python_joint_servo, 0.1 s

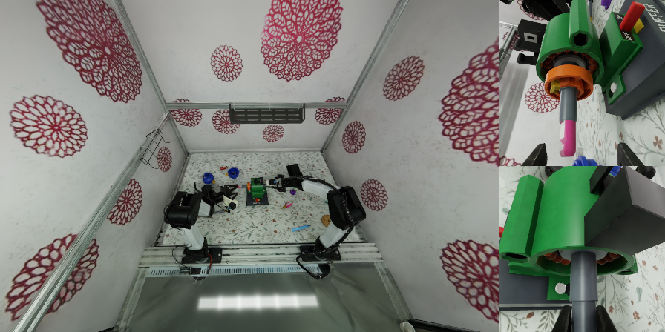R joints 17 100 59 -12 -42 -71, 357 -71 108, 24 77 -58, 90 4 43, 18. L joints -5 101 22 63 53 91, 329 139 100, 50 -85 -16, -26 3 -97, 55. Camera -137 65 878, 65 -1 -76, -2 -100 0
right.servo_j([0.305, 1.739, 1.030, -0.214, -0.737, -1.239])
right.gripper.move(0.018)
left.servo_j([-0.083, 1.770, 0.388, 1.092, 0.927, 1.590])
left.gripper.move(0.055)

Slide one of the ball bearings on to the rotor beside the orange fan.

right.servo_j([0.300, 1.743, 1.032, -0.225, -0.738, -1.236])
right.gripper.move(0.000)
left.servo_j([-0.120, 1.408, 0.440, 0.383, 0.618, 1.688])
left.gripper.move(0.056)
